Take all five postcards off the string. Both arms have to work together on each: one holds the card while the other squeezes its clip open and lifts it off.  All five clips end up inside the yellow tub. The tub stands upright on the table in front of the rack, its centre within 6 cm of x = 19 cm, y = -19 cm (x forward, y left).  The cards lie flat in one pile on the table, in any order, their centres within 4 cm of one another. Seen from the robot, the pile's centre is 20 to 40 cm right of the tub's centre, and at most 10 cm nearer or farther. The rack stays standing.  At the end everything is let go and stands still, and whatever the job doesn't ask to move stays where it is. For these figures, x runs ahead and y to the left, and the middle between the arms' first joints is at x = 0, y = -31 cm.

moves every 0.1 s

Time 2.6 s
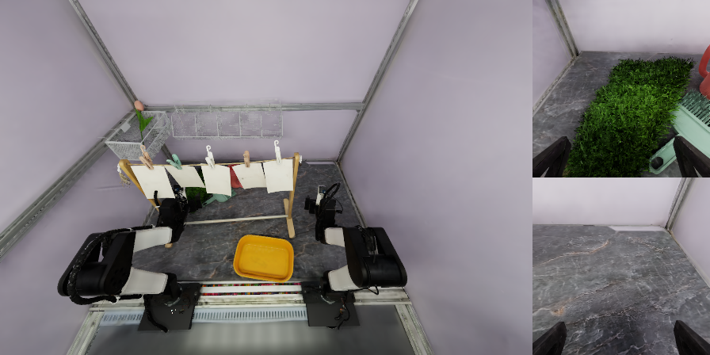C550 R563676364512538592599492490096 L399673363485537592599504515095

R496498493498495499500 L506501489499501500500
R492495486496491498500 L513502479498501500500
R486491476493485497500 L519503463497502501500
R482490468491480497500 L522499455498502501500
R476495460488476496500 L518498450498502500500
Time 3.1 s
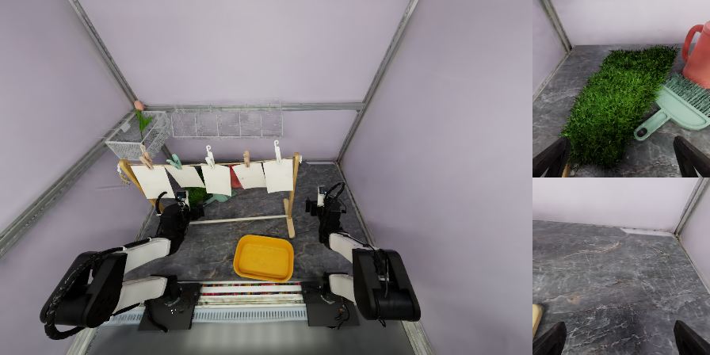C550 R561669358501540592599489503096 L406673352489539592599505509095

R472503454484473495500 L515500449497501500500
R467510448482471495493 L510502452496501500500
R465512445481470495493 L508505454495501500500
R462510443481469495491 L503505458494501501500
R460505442482469495494 L502505460494502501500
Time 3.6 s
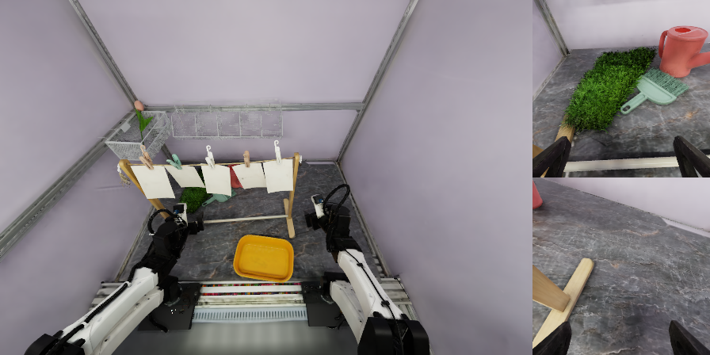C550 R551667341476553581592485537086 L412667335495534594600505503095

R456499438483468494491 L499501463493502501500
R452496433483467494494 L499500464492503501500
R447497426482465493491 L497489464491504501500
R447498422481466492494 L498475464492506501500
R452500424481469491491 L498455464494508500494
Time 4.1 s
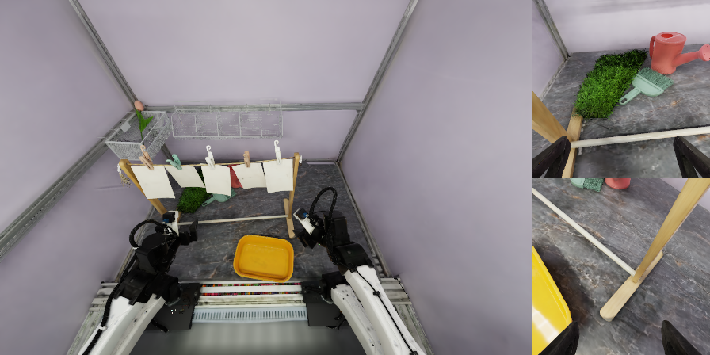C550 R530661317450566556565486575072 L412657323501534594600504498094

R461501430482474489494 L497448463494509500494
R472502441485481488491 L498444466493510501490
R478502449487486488494 L503443469493512501493
R481503456490490487491 L509446477493514501490
R480502461493493487494 L513449484493516500493
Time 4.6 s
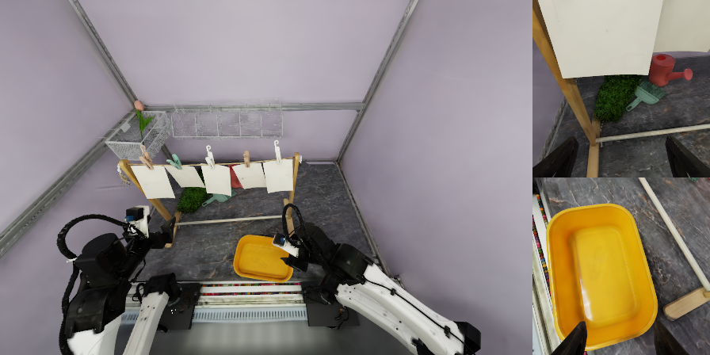C550 R515661292444580524530493595059 L406629312502536593600505496079

R478503463496495487491 L516452492494518499489
R477504466498497487494 L516451497497519498493
R476508469502499486495 L516455501499520497490
R474511473505500486500 L514458502501519497493
R477515481508502487500 L512463502503518497492
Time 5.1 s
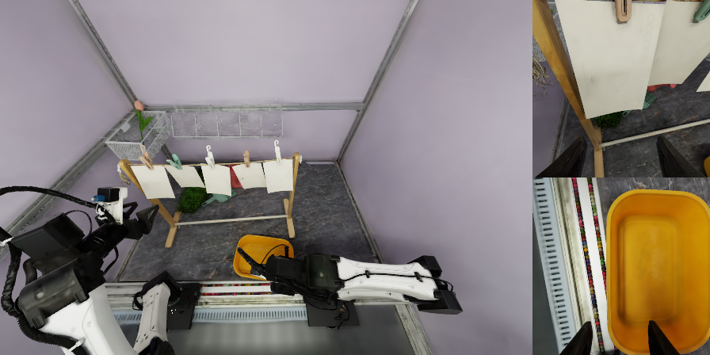C550 R504667274461591513510490599050 L405609314513539591599502485063

R478517489510503489500 L511466502504517497500
R482513499510505493500 L509472501504515497500
R484510504509504496500 L510477500504513497500
R489503507507504499500 L510485498503510498500
R493497506505503501500 L511491496503507499500
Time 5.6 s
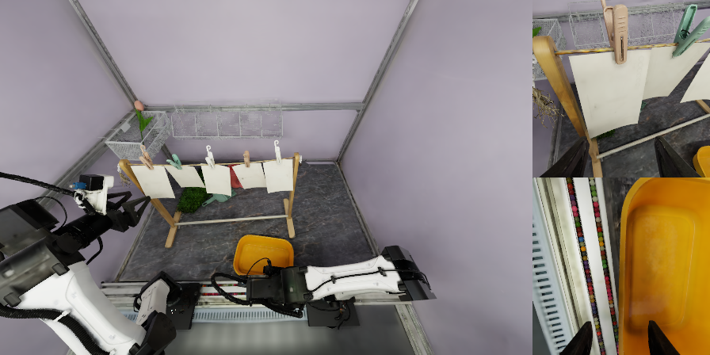C550 R499675271473594521509481598050 L404601315524536590597500474060

R495494505504502502500 L510494496503505500500
R496493503503502502500 L508495496502504500500
R497494503502502502500 L507495497502503500500
R497494502502502502500 L506495497502502500500
R498495502 L505496498
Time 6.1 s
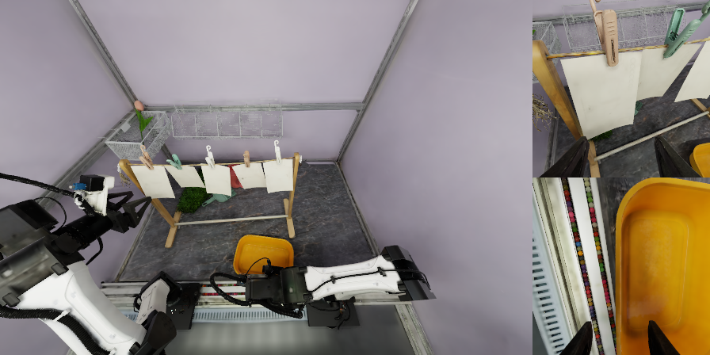C550 R498674272472593523511479597050 L406600315527535590596500471060

R499497502 L504497498
L503497498
L501498499
hold
hold
